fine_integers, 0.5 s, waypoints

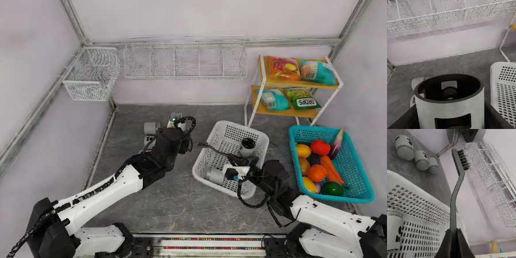R 278 -89 193, 74 66 -15, 46 -32 83, 8. L 345 117 271, 93 -10 -35, -15 -98 -13, 67. Camera -120 39 852, 63 2 -78, 1 -100 -2
27820,-8949,19311,14721,17148,19280,823,34452,11693,27123,-25432,3080,-17822,6690

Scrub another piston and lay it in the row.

27729,-2768,19503,14572,17602,20007,0,34156,10866,32167,-25081,2401,-20552,4982
